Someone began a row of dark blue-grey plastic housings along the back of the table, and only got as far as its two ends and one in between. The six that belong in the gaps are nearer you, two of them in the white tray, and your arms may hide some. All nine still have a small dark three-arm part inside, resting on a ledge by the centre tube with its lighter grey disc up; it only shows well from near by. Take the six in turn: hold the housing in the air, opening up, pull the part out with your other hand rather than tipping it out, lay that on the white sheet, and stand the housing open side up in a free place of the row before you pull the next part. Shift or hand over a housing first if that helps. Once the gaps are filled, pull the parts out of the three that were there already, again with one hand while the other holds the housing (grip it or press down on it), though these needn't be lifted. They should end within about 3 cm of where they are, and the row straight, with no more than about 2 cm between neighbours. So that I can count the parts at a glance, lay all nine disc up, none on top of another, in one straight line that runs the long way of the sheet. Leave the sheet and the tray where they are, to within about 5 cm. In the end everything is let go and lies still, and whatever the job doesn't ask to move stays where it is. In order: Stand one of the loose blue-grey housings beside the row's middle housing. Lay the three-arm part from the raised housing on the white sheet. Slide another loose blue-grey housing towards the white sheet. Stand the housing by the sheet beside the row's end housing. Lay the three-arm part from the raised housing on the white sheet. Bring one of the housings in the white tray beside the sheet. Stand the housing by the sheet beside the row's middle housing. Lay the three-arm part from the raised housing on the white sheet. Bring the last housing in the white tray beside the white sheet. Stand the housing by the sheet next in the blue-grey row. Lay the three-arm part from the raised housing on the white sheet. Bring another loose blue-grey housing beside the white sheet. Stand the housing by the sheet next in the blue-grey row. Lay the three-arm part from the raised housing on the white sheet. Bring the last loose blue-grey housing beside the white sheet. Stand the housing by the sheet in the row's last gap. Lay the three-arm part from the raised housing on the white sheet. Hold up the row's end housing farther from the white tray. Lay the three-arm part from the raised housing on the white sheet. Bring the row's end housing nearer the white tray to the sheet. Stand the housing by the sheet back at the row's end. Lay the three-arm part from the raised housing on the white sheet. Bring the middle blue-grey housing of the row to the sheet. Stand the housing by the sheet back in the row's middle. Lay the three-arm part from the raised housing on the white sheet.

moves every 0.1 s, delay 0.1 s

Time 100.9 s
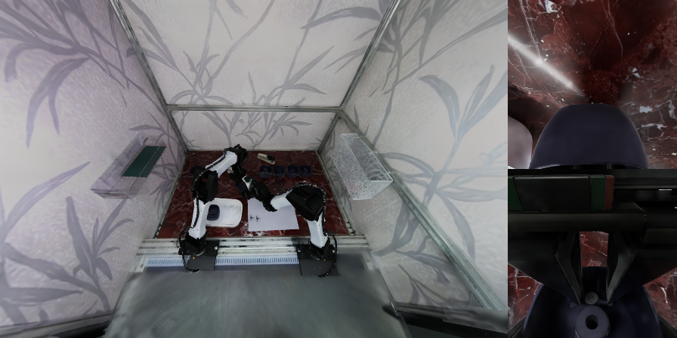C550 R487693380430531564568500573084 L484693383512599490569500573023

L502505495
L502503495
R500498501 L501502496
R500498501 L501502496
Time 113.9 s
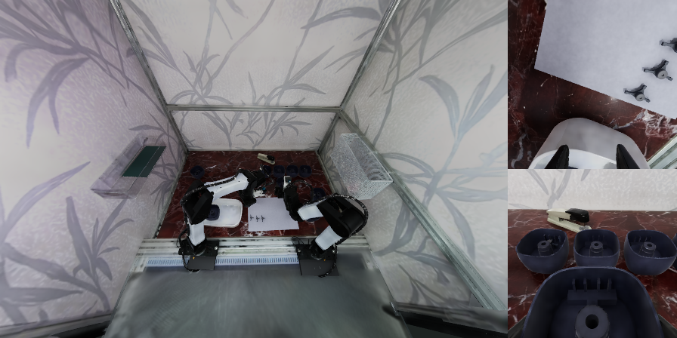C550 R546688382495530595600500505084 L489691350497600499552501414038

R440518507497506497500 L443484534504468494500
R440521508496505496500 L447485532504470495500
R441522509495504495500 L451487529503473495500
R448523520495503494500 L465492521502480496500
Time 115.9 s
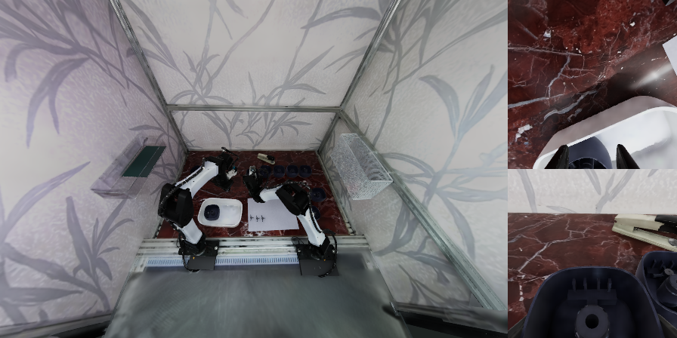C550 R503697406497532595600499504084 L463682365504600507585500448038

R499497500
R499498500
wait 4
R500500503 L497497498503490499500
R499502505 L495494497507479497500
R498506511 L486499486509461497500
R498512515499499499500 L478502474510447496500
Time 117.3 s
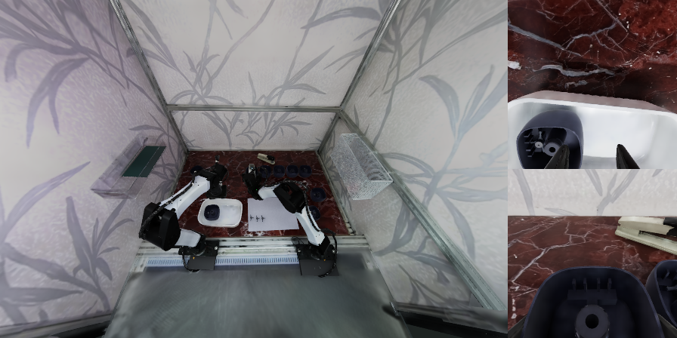C550 R502700414497531595600499503084 L453686349497598518597499524038

R500510514499499500500 L465513459510434507500
R499510511 L467512460508441508500
R500510507 L473510469505459508500
R501510504 L480508476503475508500
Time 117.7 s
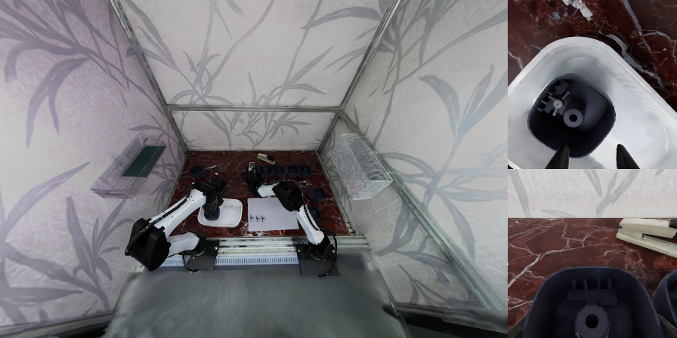C550 R501701417497530595600500503084 L447689339484597519573498569038

R502508502 L485505486502486507500
R502507502 L488504490501493506500
R502507501 L488502493501496505500
R502506501 L489502493500498505500
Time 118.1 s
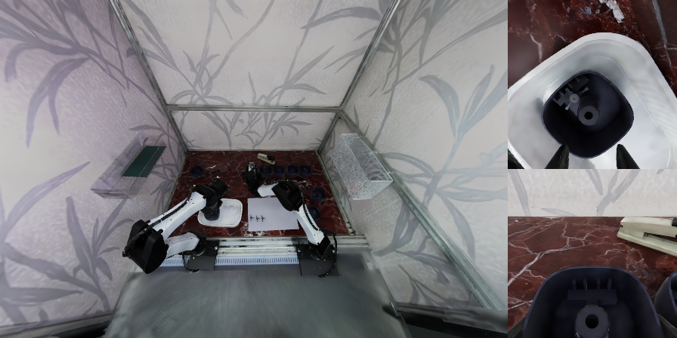C550 R501702418497530595600499503084 L446690337480596518561497579038

R502506501 L489502493500499506500
R501504500 L490503493499500506500
R500503500 L491502494499500505500
R500502499 L494501496499501503500
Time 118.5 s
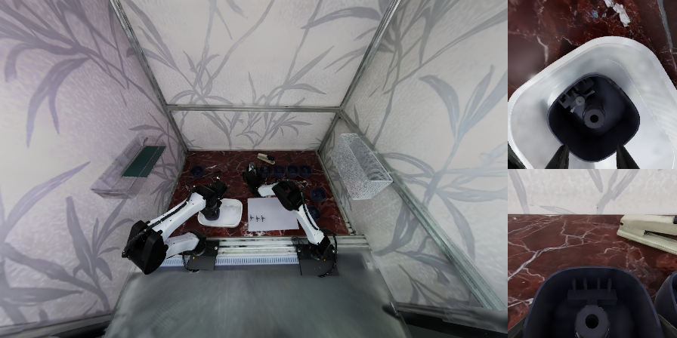C550 R502703418497531595600499504084 L444691336477596518559499580038

L497500498
hold
hold
hold
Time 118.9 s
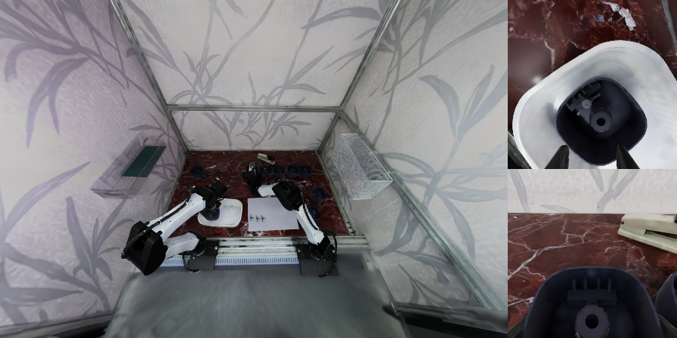C550 R502703418496532595600499504084 L443691335476595518559500580038

hold
R500500500500500500514
R500500500500500500506
hold
hold
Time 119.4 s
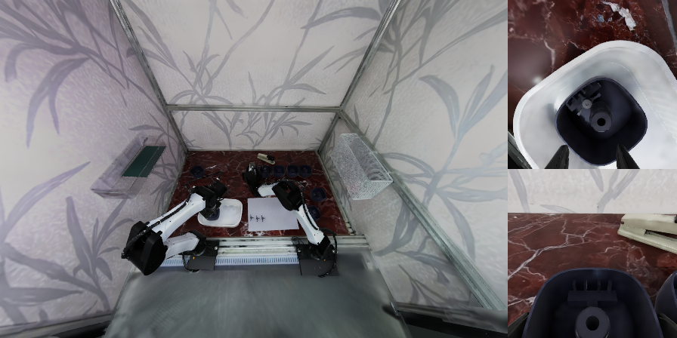C550 R502703418496532595600499504091 L443691335475595518560500580038

R498498498 L501503504501500499500
R497495495501500500500 L502505508502499499500
R497492491 L503511512503499498500
R498488487502501501500 L504516516503499498500
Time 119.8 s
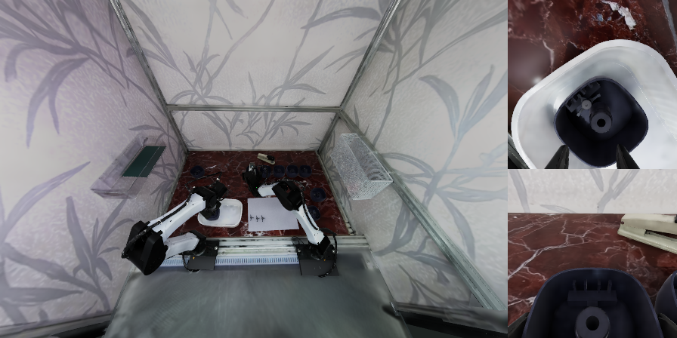C550 R502703418496532595600499504091 L443692335476595518560500580038

R501485478 L502520515503499499500
R500478470502502502500 L502521513503499499500
R499470466503502503500 L501519510503499499500
R498464467505502505500 L500516508502498499500
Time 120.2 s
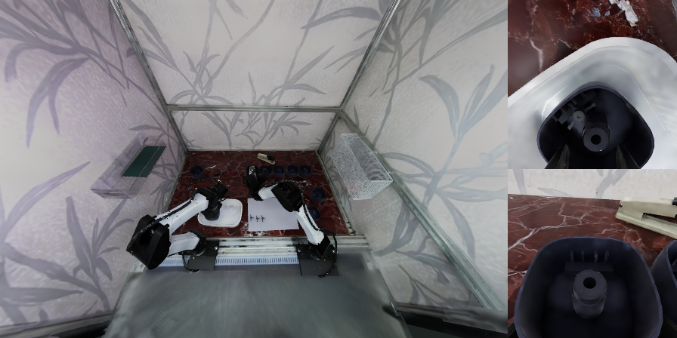C550 R503707411497535594600495505091 L443698337475595518560501580038

R500467474505502505500 L500512507
R501473480504502504500 L500509506
R501478489504502504500 L500506504501499499500
R501479494504502504500 L500504503
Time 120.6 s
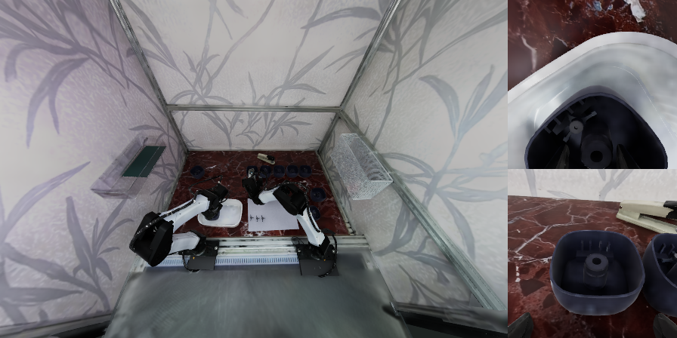C550 R502703404496534594600495506091 L443702337475595517560501580038

R501478497504502505500 L500503503
R500478497504502505500 L500502503
R500478497504502505500 L500501503
R500478497504502505500 L500501503
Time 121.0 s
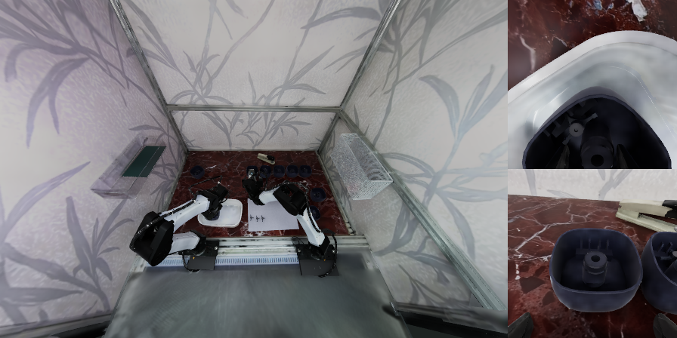C550 R502703403496534594600495506091 L443703337475595517560501580038

R499480498503502504500 L500501503
R499487499502502503500 L500501503
R500496499 L501501502
R501502499
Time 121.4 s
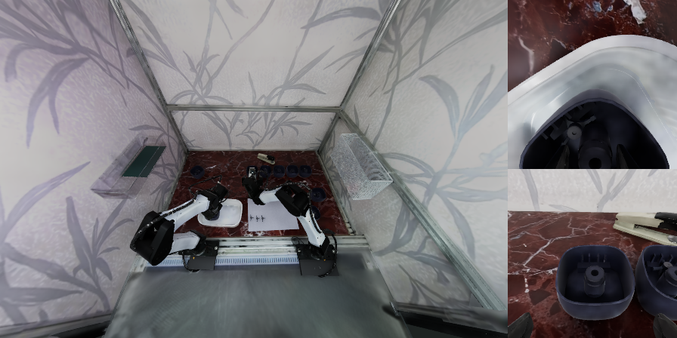C550 R502697403497531595600499504091 L443703338475595518559500581038

R500503500
R500503500
R500504500
R500503500
R500503500
R500503500
R499503500
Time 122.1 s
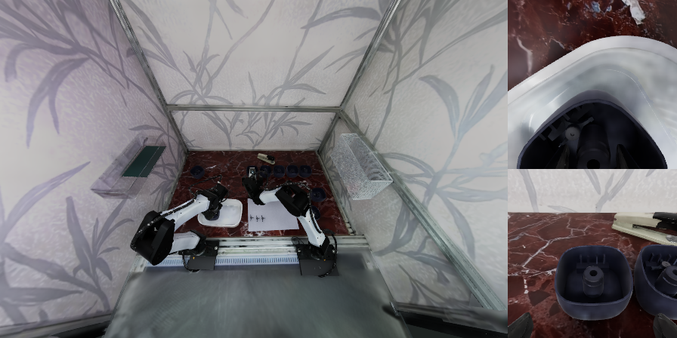C550 R502697403497531595600499503091 L443703338475595518559500581038

R499502500
hold
hold
hold
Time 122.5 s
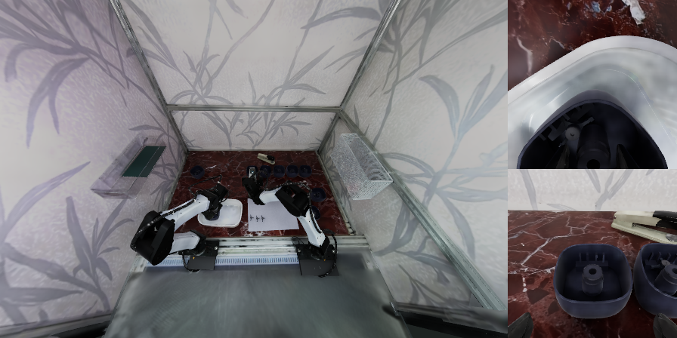C550 R502697402497531595600498503091 L443703338475595518559500581038

hold
L500499500500500500494
L500500500500500500494
L500500500500500500487
L500499500500500500487
L500500500500500500487
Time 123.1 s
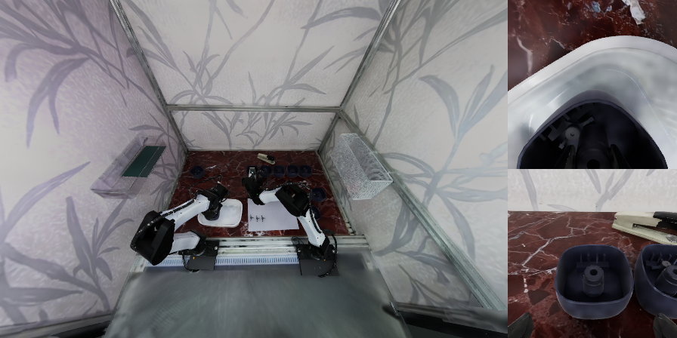C550 R502697403497531595600499503091 L443703338475595518559500581027

R500502500 L500500499500500500487
L500500500500500500494
R500502500 L500500500500500500494
R511505495493502499500 L499496496498501501494
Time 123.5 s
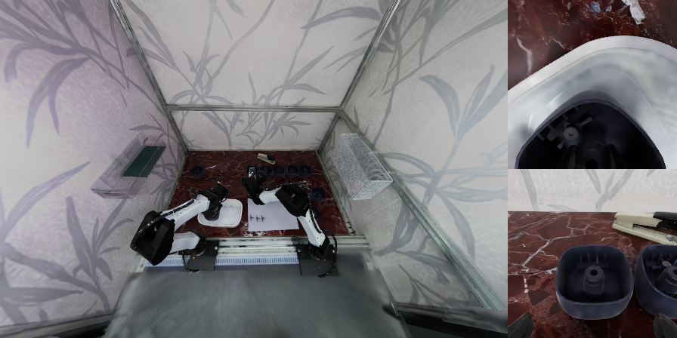C550 R502697403497531595600499503091 L443703338475595518559500581025

R522509491486505498500 L498493493497502502504
R542511481475511498500 L502480493495506502500
R556505472468515498500 L506468495495510502500
R568496467463519501500 L519451506498518501500
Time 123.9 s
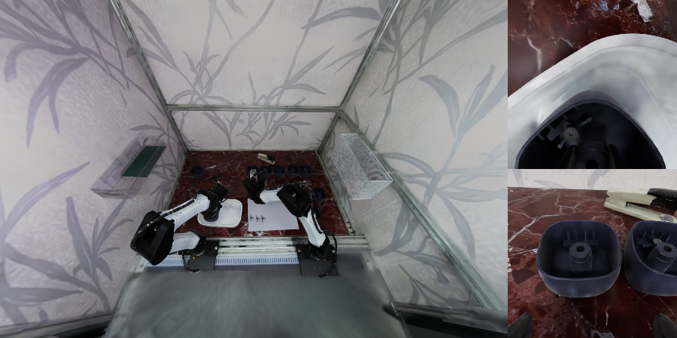C550 R507702399503545589600495499091 L442701337474595515561504579025

R574494465460521503500 L528442513499525500500
R574494462458522506500 L542446521500535499500
R572495458457521508500 L551455526501542499500
R569494456456520510500 L562475529500551500500
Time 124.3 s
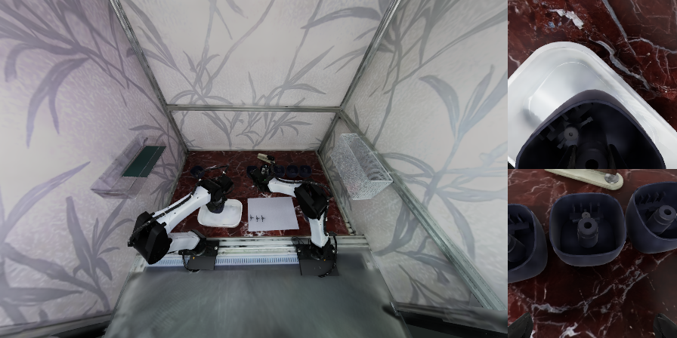C550 R526696394516572568598497480091 L454683344481595524579500561025

R566492454457519512500 L571486533501557500500
R564489454458519514500 L576494534501561500500
R562486452459518517500 L581494537502563498500
R559483453460518519500 L582494538503563496500
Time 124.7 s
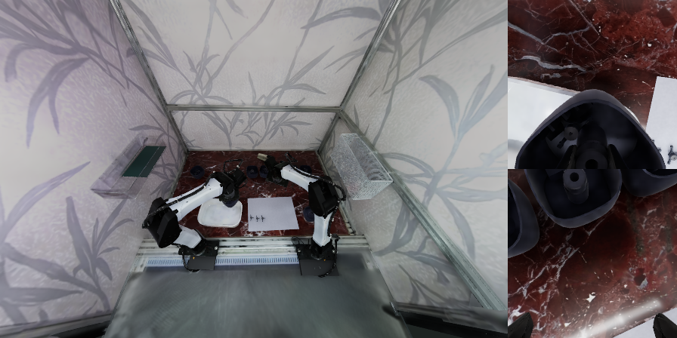C550 R547693388517593534592498460091 L473681352494596526599504511025

R557481454462517521500 L583494538504563495500
R552482459466516521500 L582501536505562495500
R548485462470514520500 L582508535505561494500
R535493468476510516500 L578518532504559495500
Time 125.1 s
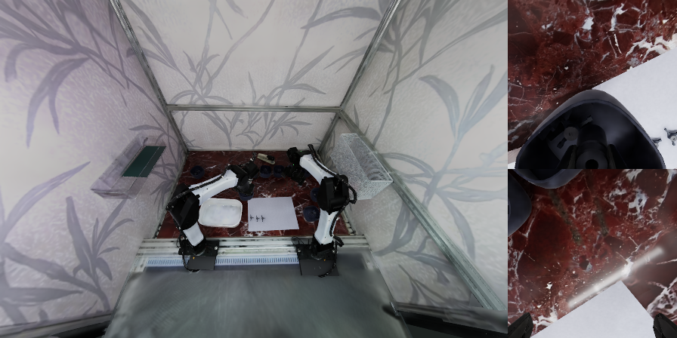C550 R570685383499600504579503438091 L499684364512597522585501448025

R524501474480506512500 L576523531504557494500
R510505479485502508500 L571524529504552494500
R501505484489500505500 L567523528504547493500
R498504485492499504500 L555517524504535493500
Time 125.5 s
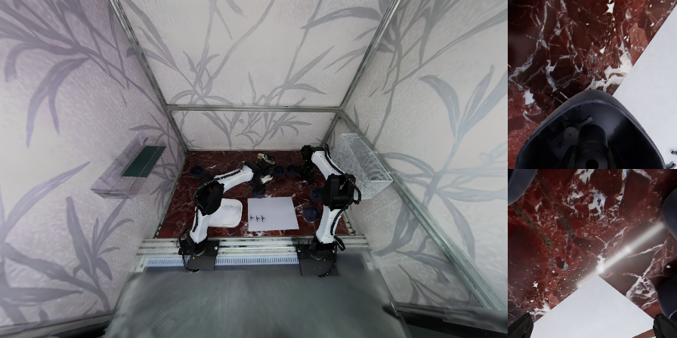C550 R577684381493600496574502433091 L516694372519597512554500416025

R498503486492499503500 L544513520504525493500
R498504485492499503500 L527507511503514494500
R498504486492499503500 L519504507503507495500
R499504485492500503500 L514501503503504495500
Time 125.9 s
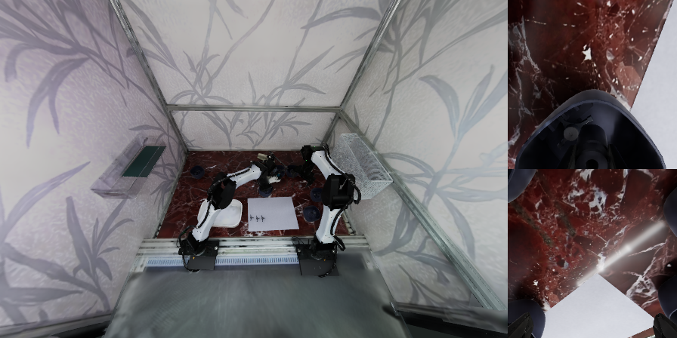C550 R577684381492600495574503433091 L525702378524597508535499406025

R499504485492500503500 L513500504503503495500
R498504487493499502500 L512502503502503495500
R499503490495499501500 L511503502502502496500
R500503494497500501500 L510504501501502496500
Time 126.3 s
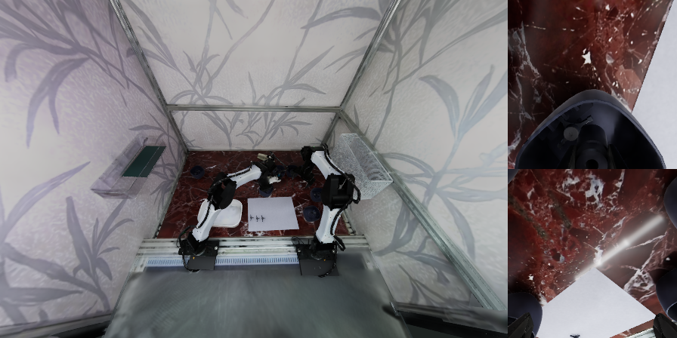C550 R576684379490599491575501433091 L526702378525597509533500406025

R500502496 L509504501501502496500
R501502498 L509503501501502496500
R501502498 L510502501501502496500
R502501498 L510501501501502496500
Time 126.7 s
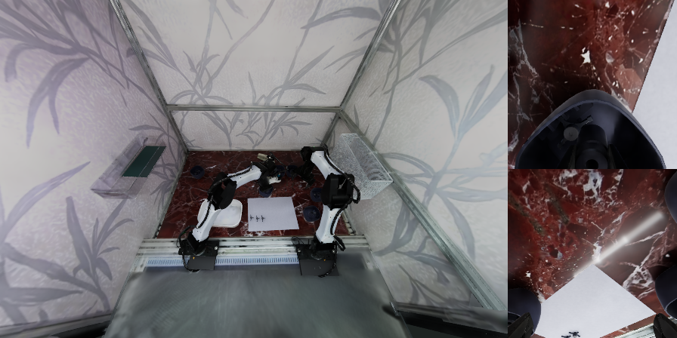C550 R576685378490599489575501434091 L526703378524597509533500406025

R501501499 L510500501501502496500
L509501501501502497500
L506501500
L504501500
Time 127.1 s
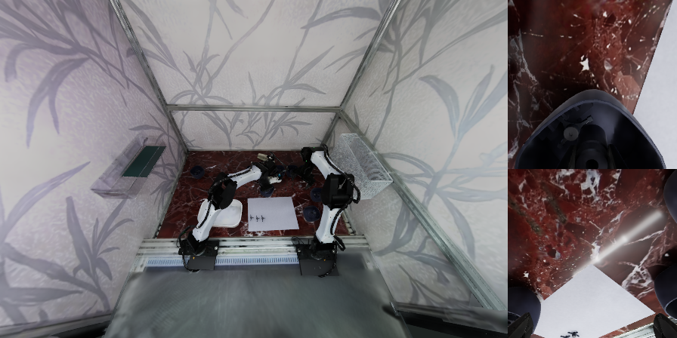C550 R576685377490599489575500434091 L528703378527596509532500405025

hold
hold
hold
hold
R501500500500500500460 L499499500500500500514
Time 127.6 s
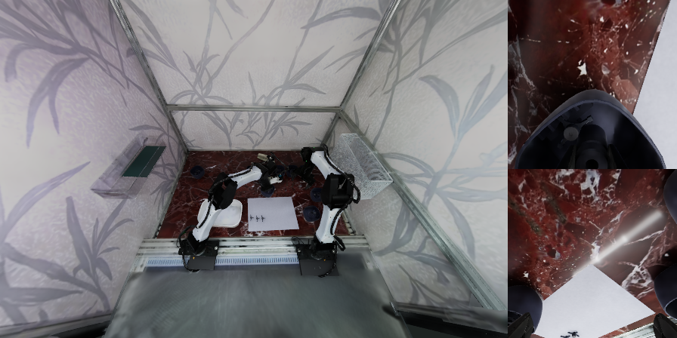C550 R576685377490599489575500434091 L529703378528596509531500405025

R501499500500500500460 L499499500500500500514
R501499500500500500460 L499499500500500500509
R500499500500500500470
R500499500500500500480 L498493499
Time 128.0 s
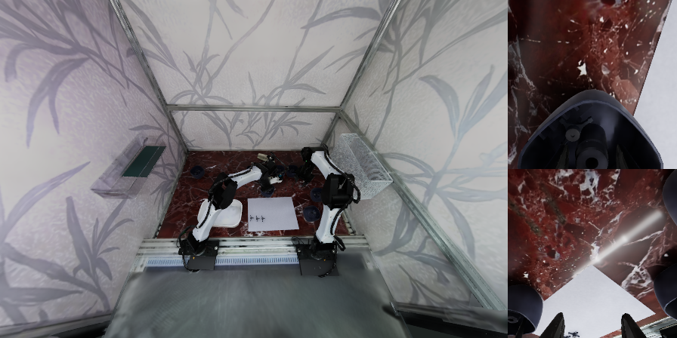C550 R576685377490599489575500433035 L529703378528596509531500405038

R500499500500500500495 L497487498499499500500
L501468503502497496500
L505448509506495491500
L511435514512488480500
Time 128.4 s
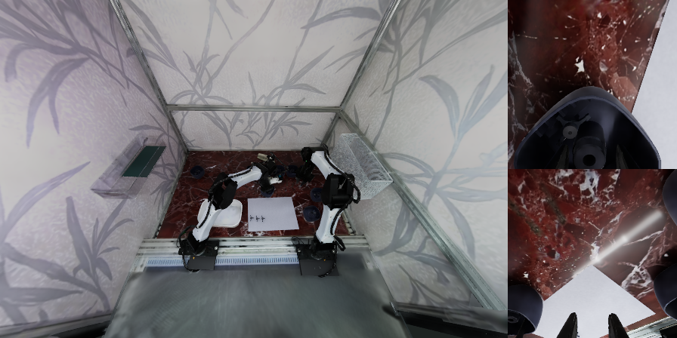C550 R576685377490599488575500433022 L528702378528596508532499405038

L514427515517483470500
L509436507521476462500
L506449504524472458500
L499460501526468457500
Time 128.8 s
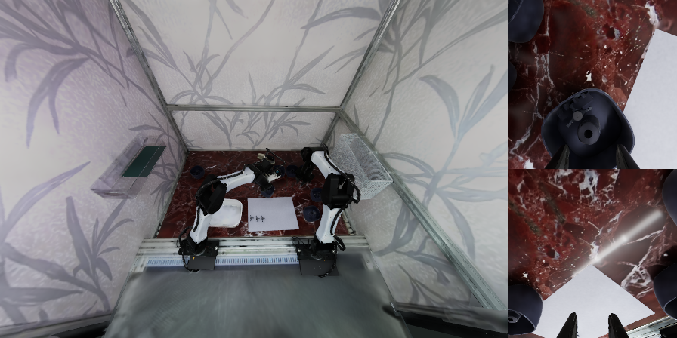C550 R576685377490599488575500433022 L527692376544587524545501411038

L498458504530466456500
L495453504535465455500
L491448504538463454500
L489458501537466459500
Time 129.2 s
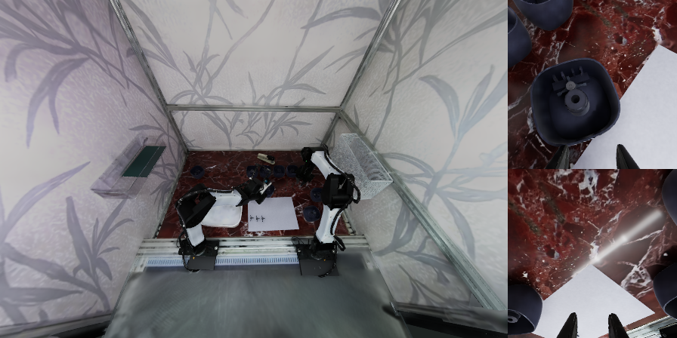C550 R576685377490599488575500433022 L521697366555566551567502426038

L487469497534469464500
L489487497524477475500
L490503496514485487500
L495490504510489489500
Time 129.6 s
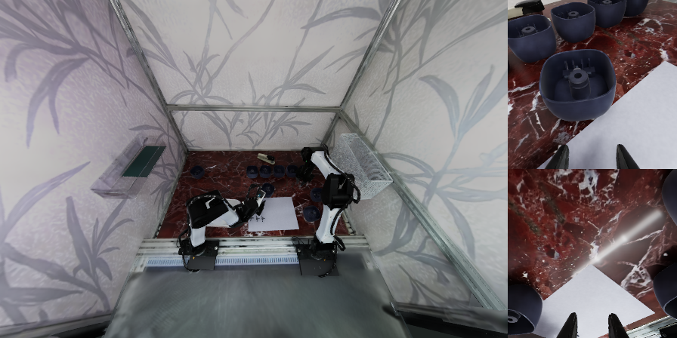C550 R576685377490599488575500433022 L518702358553542573580504440038

L498479509508491489500
L499477510507492490500
L498481508505494492500
L498485507504495494500
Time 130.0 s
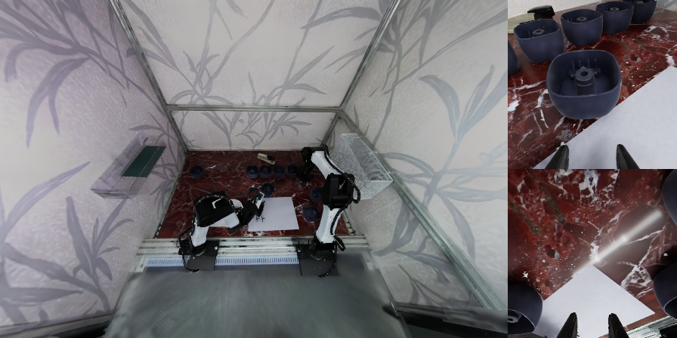C550 R576685377490599488575500433022 L518702359551536578583504444038

L498487506503495494500
L498489505503496495500
L499492504502497497500
L499495502
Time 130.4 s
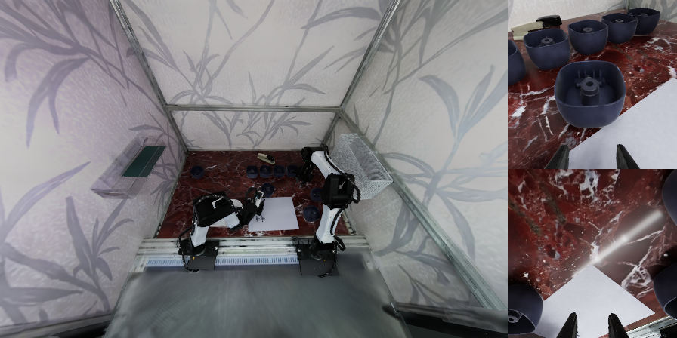C550 R576685377490599488575500433022 L517699360550532581585502447038

hold
hold
hold
hold
R492500500500501500500 L502500502500501500540
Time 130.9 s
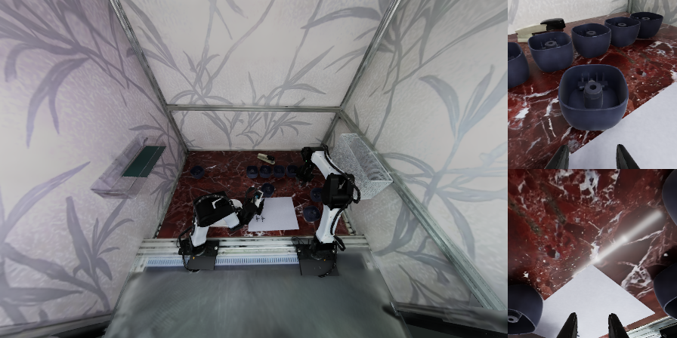C550 R576685377490599488575500433022 L517699360549531581585501448038

R485500500500502500500 L502501505500500500540
R469500501 L506503510500500500537
R456501501500503500500 L510504513500500500517
R447501501500502500500 L514508520500500500509
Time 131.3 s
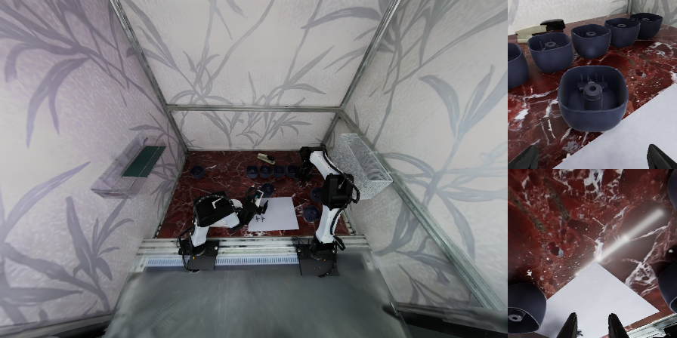C550 R572684378490599489574500433022 L518698361549530582586501448089

R446504500499502500500 L514512522
R459506501498502500500 L515515523
R470505500498501500500 L516515523499502502500
R484505499 L517512523499503502500
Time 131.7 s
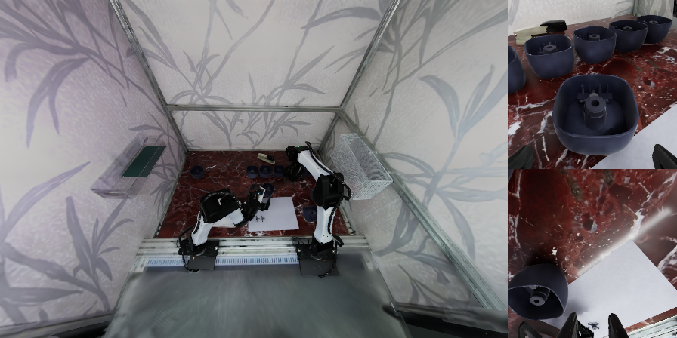C550 R555684378490599490576501435022 L522701369547529583587500451093

R492504499 L517512522498503503500
R497504499 L515512520498503504500
R497504499 L513514517498503504500
R498504499 L510514513498502504500
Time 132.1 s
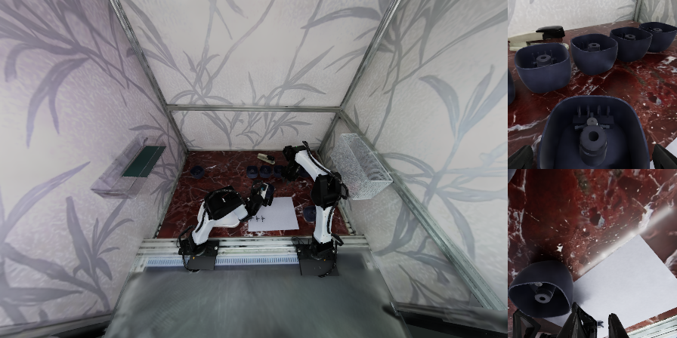C550 R554684378490599490575501434022 L527700376548528583587499451093

R498504499 L507513510498502504500
R498504499 L505512506498502504500
R498502499 L503511504498502504500
R498501499 L502512502498503504500
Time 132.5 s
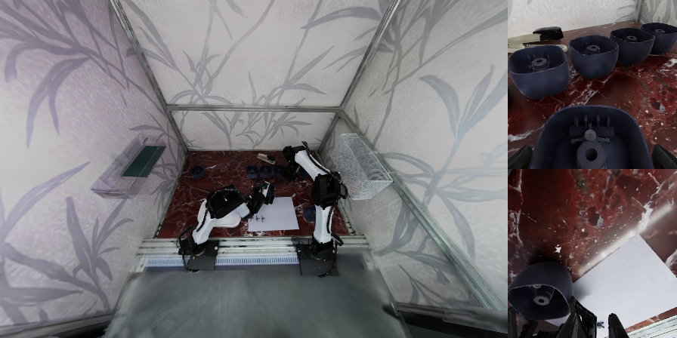C550 R554685378490599489574500433022 L528701378547528584587499451093

R498500499 L501512502498503504500
L501511502498502504500
L501511502498502504500
L501509501499502503500
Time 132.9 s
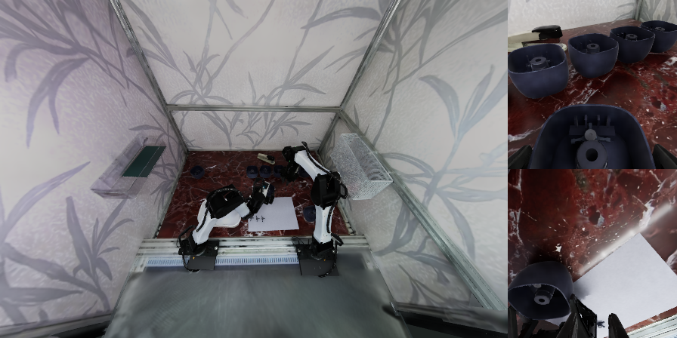C550 R554685378490599488574500433022 L528702378548529583587499450093

L501506501
L501503500
hold
L501498500
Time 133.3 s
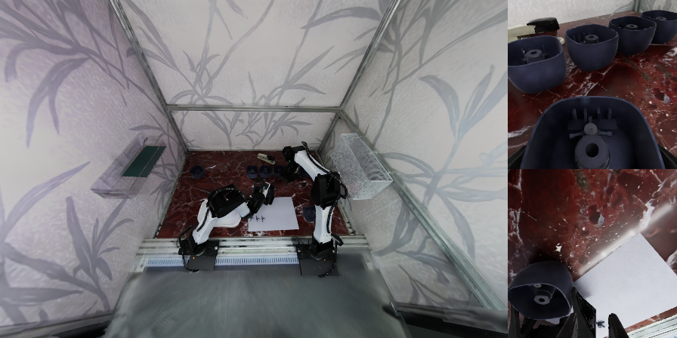C550 R554685378490599488574500433022 L528704378548531582586501449093

L501498500
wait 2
L500499500500500500494
L500499500500500500494
L500499500500500500487
L500498500500500499487
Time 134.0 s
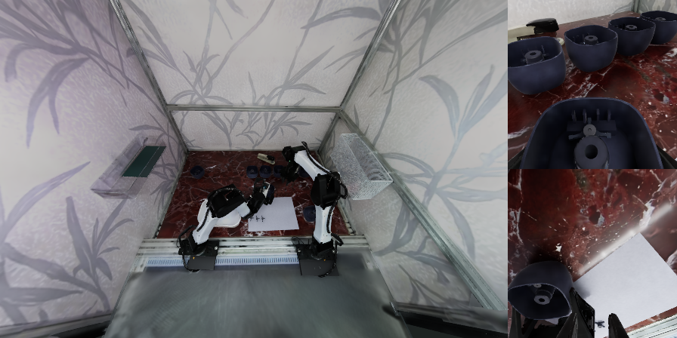C550 R554685378490599488574500433022 L528704378548531582586501449086

L500499500500500500487
L500499500500500500494
L500499500500500500494
R492500499500501500500 L501494499500501499494
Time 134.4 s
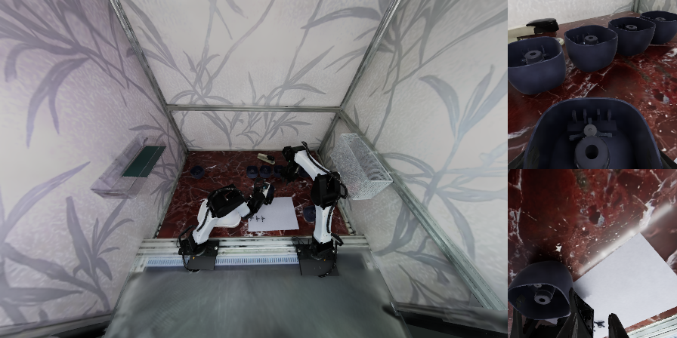C550 R554685378490599488574500433022 L528704378548531582586501449084

R484500499499503499500 L503489498500502499504
R465500501499503499500 L504483494500507500500
R451500505499503499500 L504476490500511500500
R449501505499502500500 L502471486500515500500
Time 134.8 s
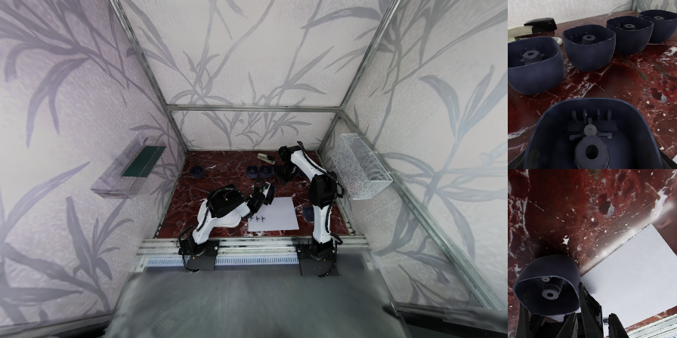C550 R547685378491599488574499433022 L529703378550532580584501446084

R455501503499502500500 L499470484500516500500
R474500499499502500500 L497474487501513499500
R487499498500502500500 L497479490501510499500
R497499497 L497486494501505499500
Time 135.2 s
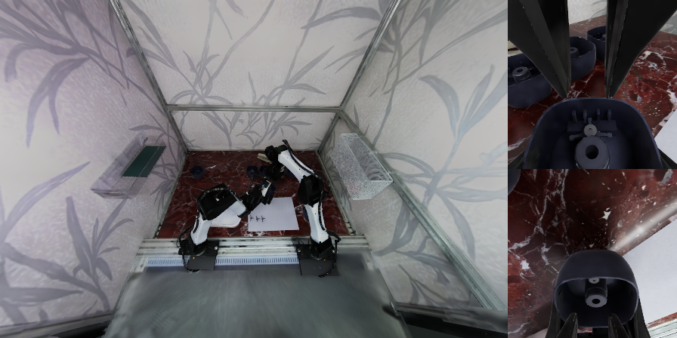C550 R531685379490599489576500435022 L529696374561532573576501435084

R499499497 L497489497
R500499498 L497490498
R500499498 L497489498
L497488499502500498500
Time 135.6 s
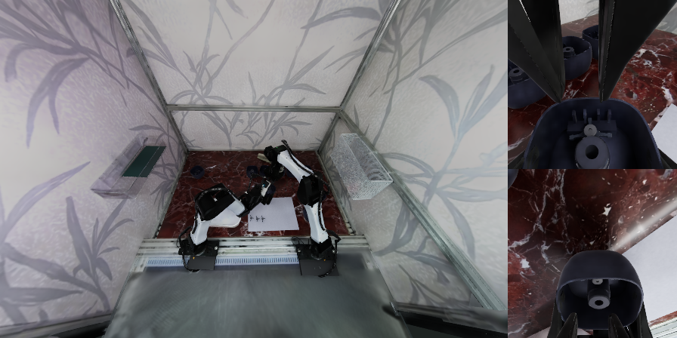C550 R531685379490599489575500434022 L528696374562534571575501434084

L497488499502500497500
L497487499502500497500
L498488500502500497500
R500498500 L500490501502500498500
